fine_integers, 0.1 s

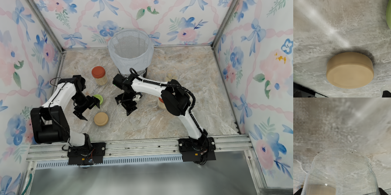R 214 101 46, -27 31 -91, -77 -64 1, 80. L 189 278 74, -18 -20 -96, 76 -65 -1, 92. Camera -181 -6 938, 47 -3 -88, -5 -100 1
21418,10108,4569,-26370,12418,5718,8050,18900,27782,7379,27289,12652,-3842,9217

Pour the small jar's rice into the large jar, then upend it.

21592,9826,4908,-26374,12421,5719,9342,18900,27782,7385,27288,12645,-3812,9357
